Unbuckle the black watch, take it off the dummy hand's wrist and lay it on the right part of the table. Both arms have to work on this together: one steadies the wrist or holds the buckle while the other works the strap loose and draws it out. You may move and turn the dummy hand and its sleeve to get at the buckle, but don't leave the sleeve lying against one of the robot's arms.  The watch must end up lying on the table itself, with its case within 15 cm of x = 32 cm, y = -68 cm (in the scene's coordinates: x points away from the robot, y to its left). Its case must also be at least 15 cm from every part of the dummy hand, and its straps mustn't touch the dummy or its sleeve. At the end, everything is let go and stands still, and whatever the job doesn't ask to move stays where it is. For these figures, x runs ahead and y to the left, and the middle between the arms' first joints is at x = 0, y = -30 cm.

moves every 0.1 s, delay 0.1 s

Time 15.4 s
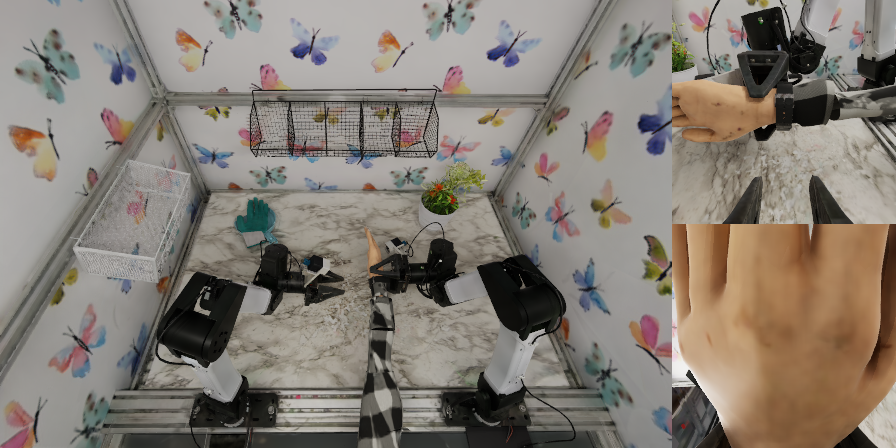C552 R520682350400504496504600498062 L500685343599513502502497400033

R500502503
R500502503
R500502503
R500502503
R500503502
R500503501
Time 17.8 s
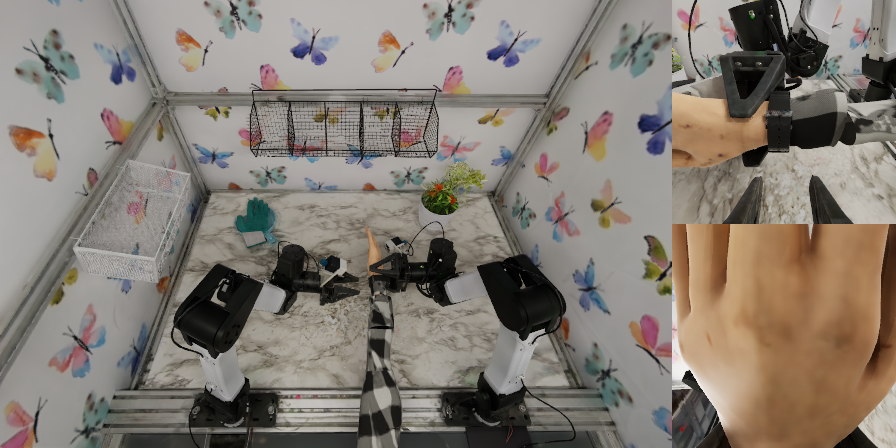C552 R520682351400504498504600499062 L510686343599513500500498400033

L502500504
L502501504
L502501503
L501501503
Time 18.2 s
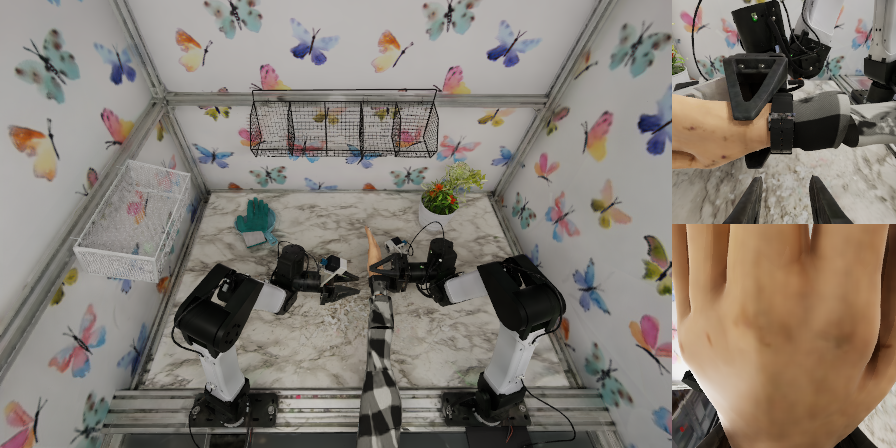C552 R520682351400504498504600498062 L510686344599513501501498400033

L501500502
hold
hold
hold
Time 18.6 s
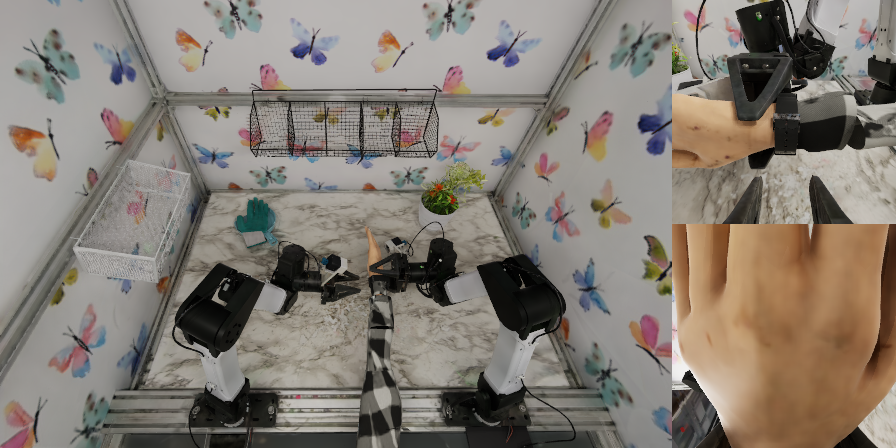C552 R520682351400504498504600498062 L510686345599513502502498400033

hold
L506497500500501499500
L510494500
L513492500500500498500
L511492500500500497500
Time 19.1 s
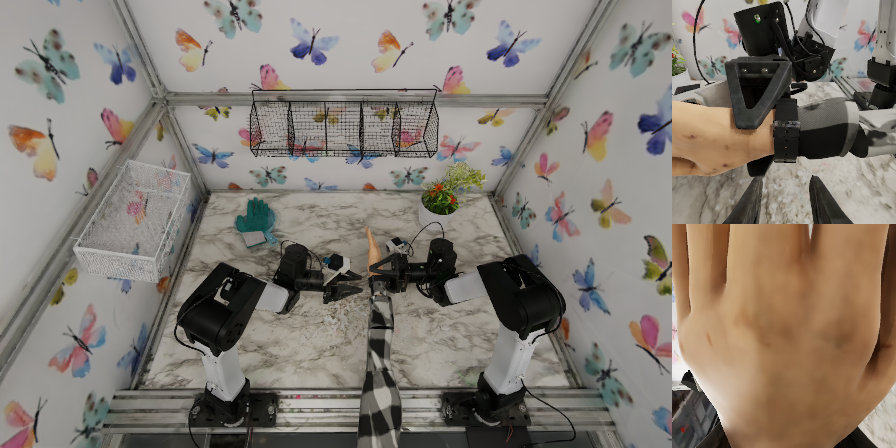C552 R520682351400504498504600498061 L513685345599512501501498400033

L508495501
L507497502
L507497502
L508498501
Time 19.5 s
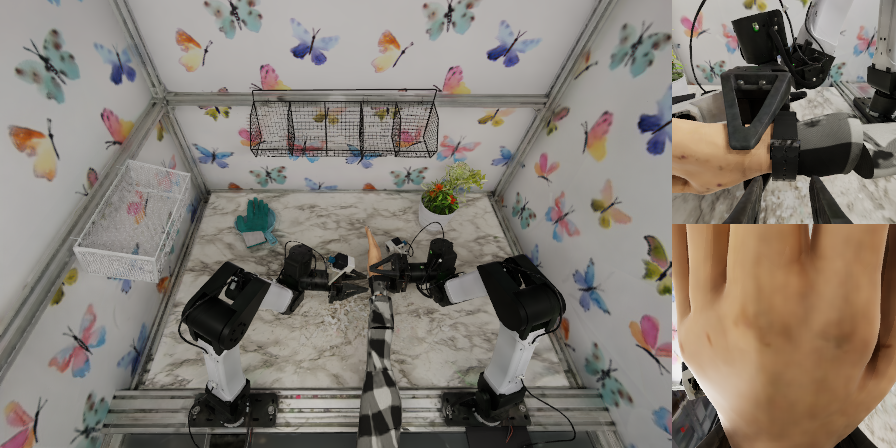C552 R520682351400504498504600498061 L516684344599511501501497400033

L508500501
L506501501500499500467
L503500501500499500467
L501499501500499500483
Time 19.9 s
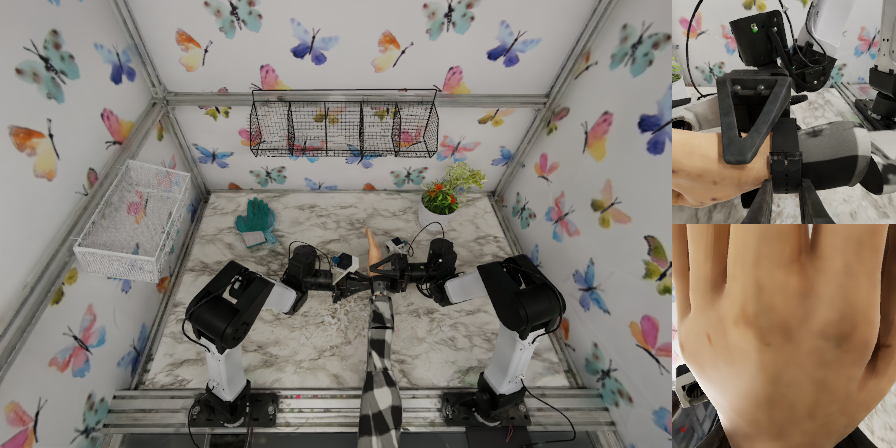C552 R520682351400504498504600498061 L518684345599510501501497400017

L501499500500499500483
L500499500500500500483
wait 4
L499498500500500504490
L497497500500500508490
L495496499500500512490
L494495498501500515490
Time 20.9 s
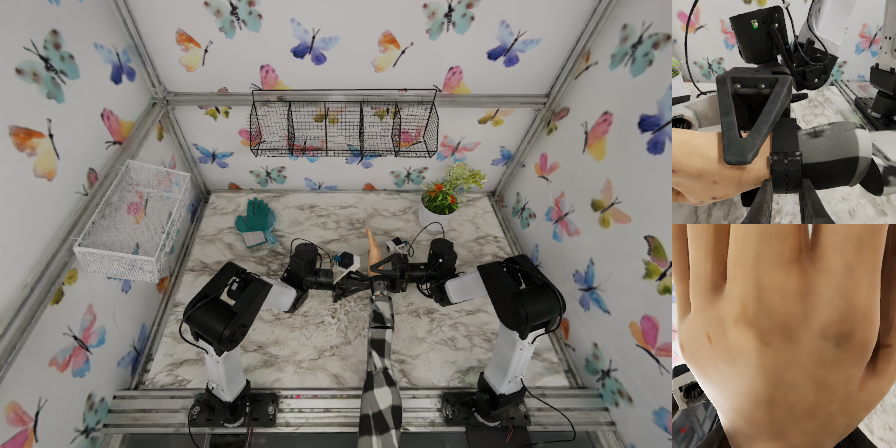C552 R520682351400504498504600498061 L518684345599514501501496400017

L492497498500499516490
L491497498500500517490
L490497497500500517490
L490496495500501518490
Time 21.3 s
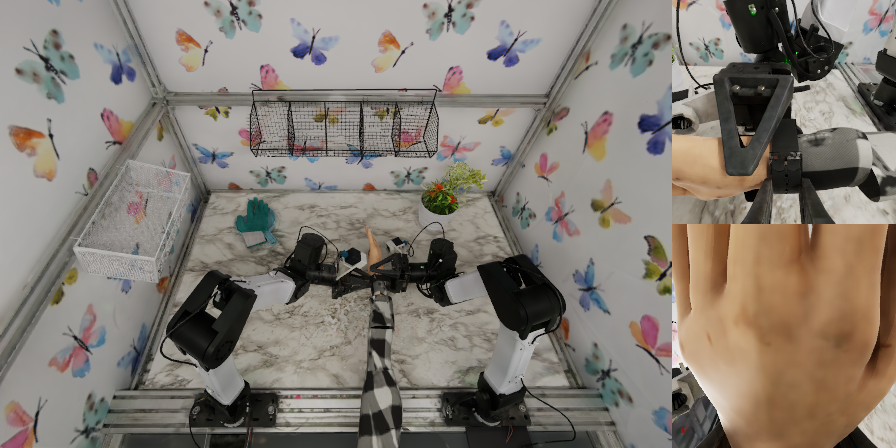C552 R520682351400504498504600498061 L518682345596529501502496400017

L490495495501501518490
L490493495501500518490
L490493494500500517490
L490492494500500515490
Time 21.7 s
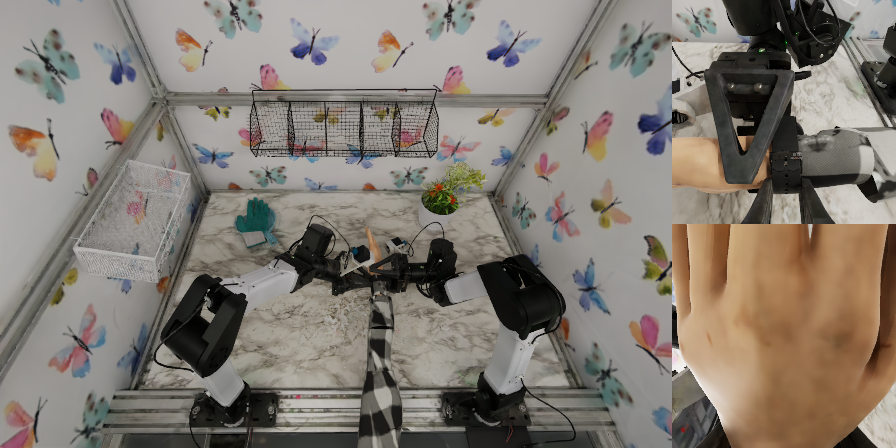C552 R520682351400504498504600498061 L518681345589545500502497400017

L489492495500501517490
L489492495500501519490
L490492496500501521490
R502501502 L490494497500501521490
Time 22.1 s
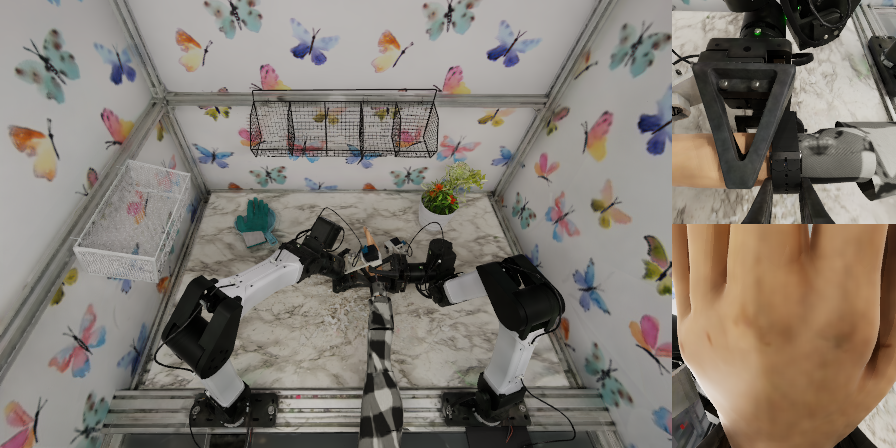C552 R520682350400504497504600499061 L517680344579561500503497400017

R502502502 L489495497500501522490
R502503502 L489496497500501522490
R502503502 L488496497499501523490
R502502502 L487496497499501523490
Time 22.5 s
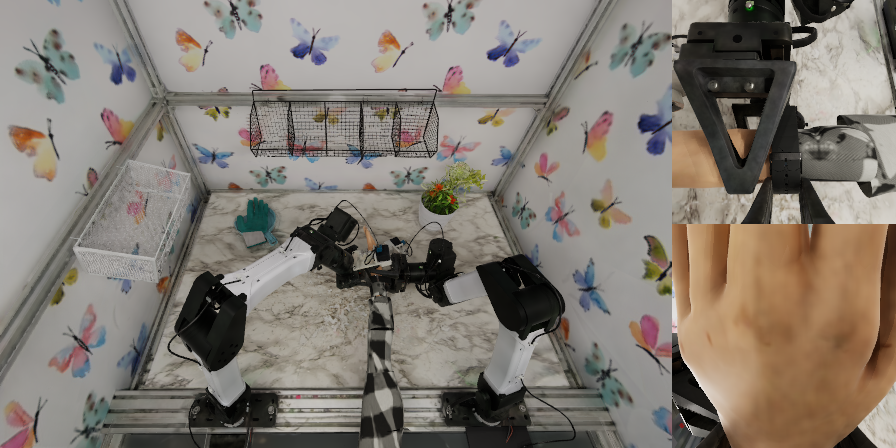C552 R520682350400504496504600500061 L517678344564577500502498400017

R501502501 L487497497499501517490
L486498496499500510490
L486504495498500507490
L487504496497500505490
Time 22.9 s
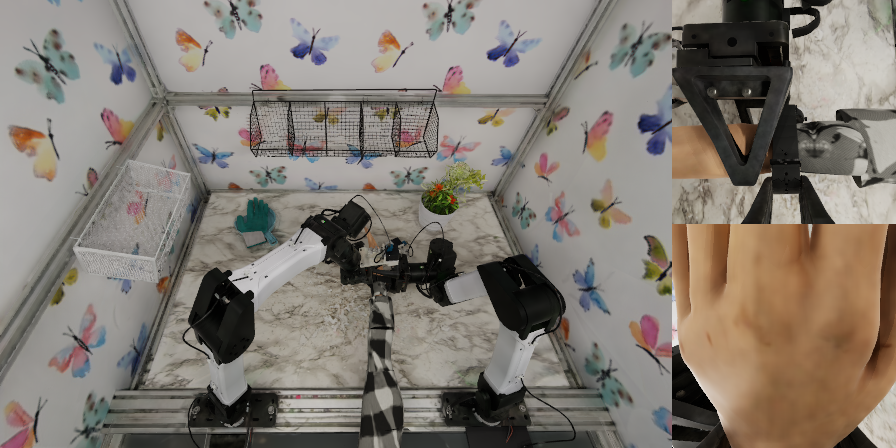C552 R520683351400504497504600498061 L517676344553585501501500400017

L488503496497500505490
L488503496497500504490
L489503496497500504490
L491502497497499503490
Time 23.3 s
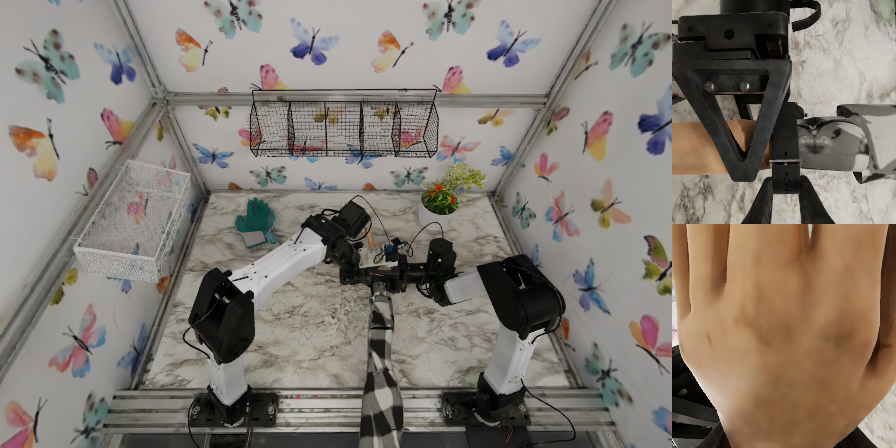C552 R520683351400504497505600497061 L516676344552586501501500400017

L493501497
L495501498
R501499501 L497501498
R501499501 L498500498
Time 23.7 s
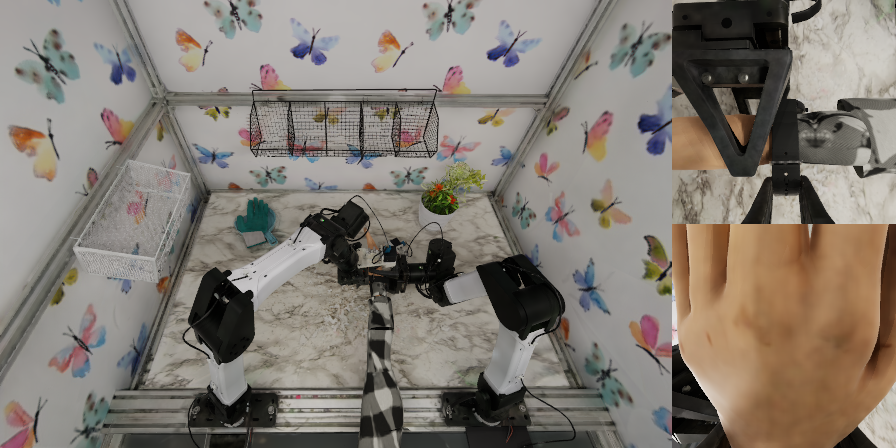C552 R520683350400504497504600497061 L515677344550586500501499400017

L498500498
hold
hold
hold
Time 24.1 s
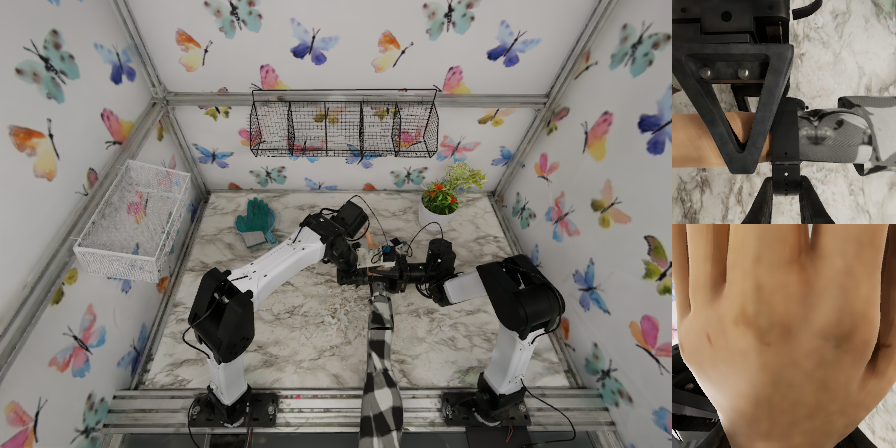C552 R520682350400504497504600498061 L514677344550587500502499400017

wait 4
L501500499500501499514
L501500499500501499513
L501500499500501499512
L505498502502501498500
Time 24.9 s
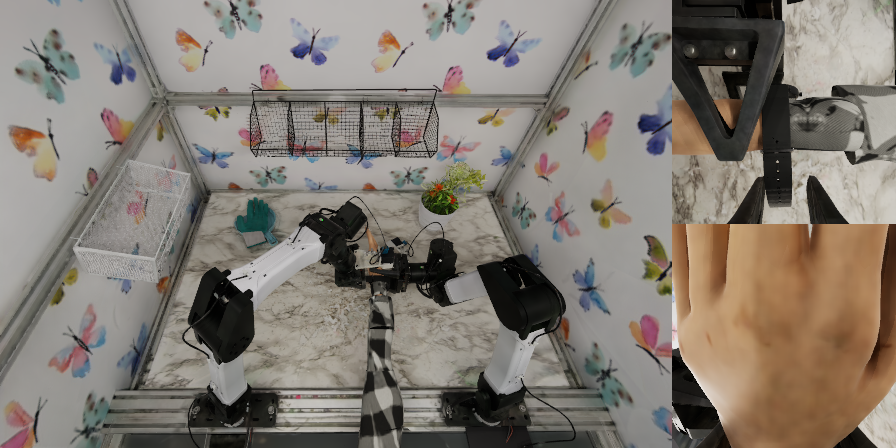C552 R520682351400504498504600497061 L512677343548588497502496400029

R497499498 L506497503503501497500
R497499498 L506497503503501497500
R497499498 L501492503503501497500
R498499499 L496488503502501497500
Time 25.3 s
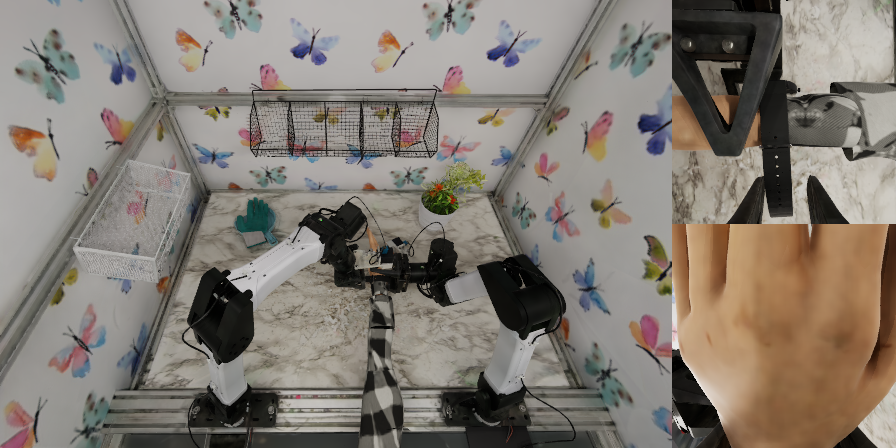C552 R521682351400504498504600497061 L512677343548588498502496400029

L495491502496497495520
L494495501489492492520
L496500500484489490511
L497504498481488489500
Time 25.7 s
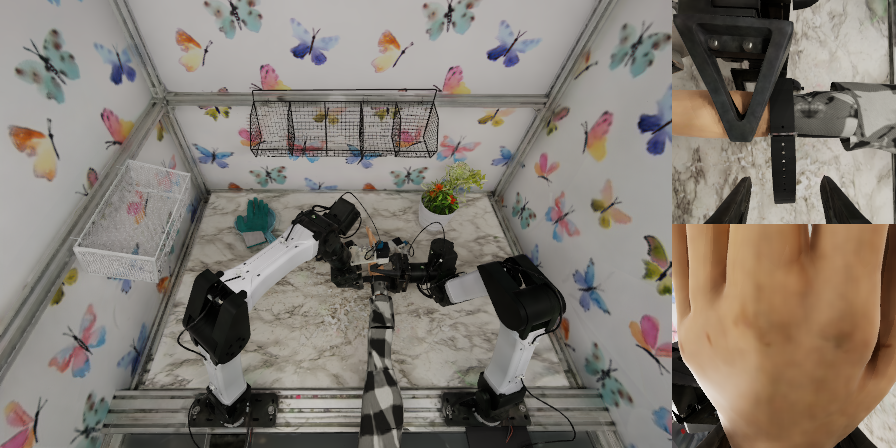C552 R521682351400504498504600497061 L510675344552585497506492401048

L500503498480487487500
L502501499480487486500
L502500499480487486500
L503499500481487486500
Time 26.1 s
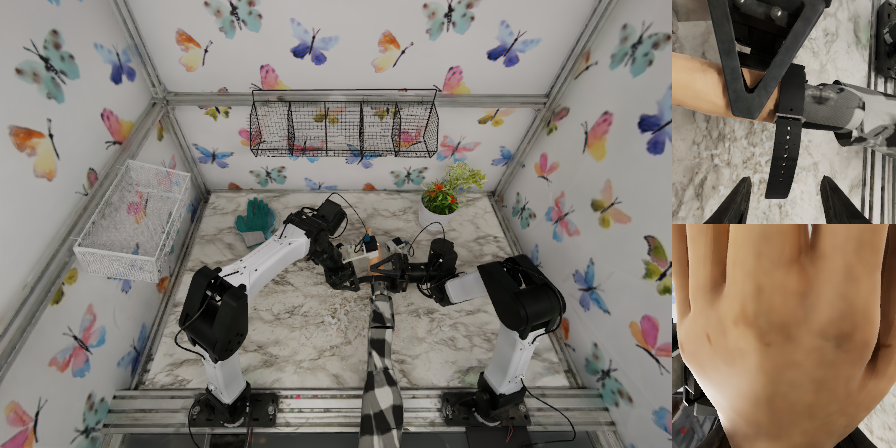C552 R521682351400504498504600497061 L507678343560579488518471406048

L503499500481486486500
L502498500481486485500
L502497501481486485500
L502496503481486485500
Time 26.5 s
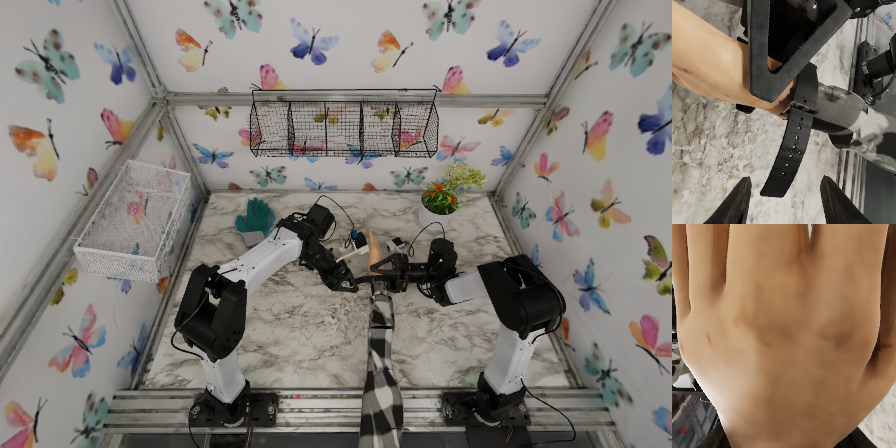C552 R521682351400504498504600497061 L506680342570569483528451417048

L503496503481487485500
L502496503481487485500
L502496503481487485500
L501495504481486485500
